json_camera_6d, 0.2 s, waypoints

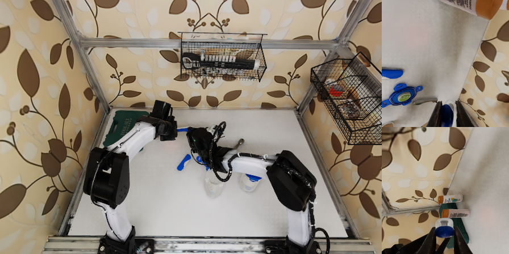R -1 18 905, -34 -46 82, 23 81 55, 21. L -72 14 934, 31 9 95, -6 -99 12, 19. Camera 885, 0 -64 -77
{"right": {"position": [-0.001, 0.018, 0.905], "rotation": [0.913, -0.373, 0.164, 0.231, 0.805, 0.546], "gripper": 0.021}, "left": {"position": [-0.072, 0.014, 0.934], "rotation": [-0.950, 0.089, 0.299, -0.056, -0.991, 0.118], "gripper": 0.019}}

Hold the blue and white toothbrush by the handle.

{"right": {"position": [-0.001, 0.018, 0.905], "rotation": [0.913, -0.373, 0.165, 0.229, 0.805, 0.547], "gripper": 0.011}, "left": {"position": [-0.072, 0.014, 0.934], "rotation": [-0.951, 0.089, 0.298, -0.056, -0.991, 0.118], "gripper": 0.005}}
